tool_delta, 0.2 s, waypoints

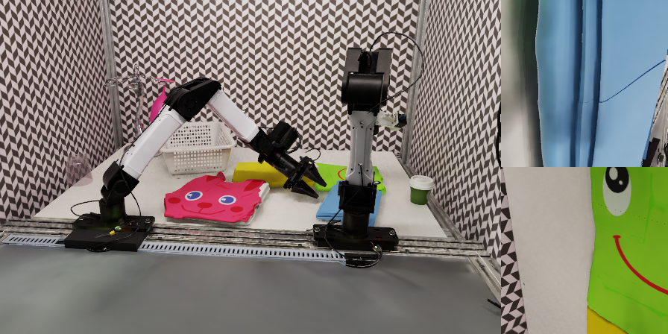R 344 360 1285, 8 72 69, -8 69 -72, 27. L 198 494 1158, 79 50 -37, 46 -87 -20, 39. Camera 541, 0 34 94, 100 0 0

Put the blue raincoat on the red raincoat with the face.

R500500500500500500501 L498492523496497501501
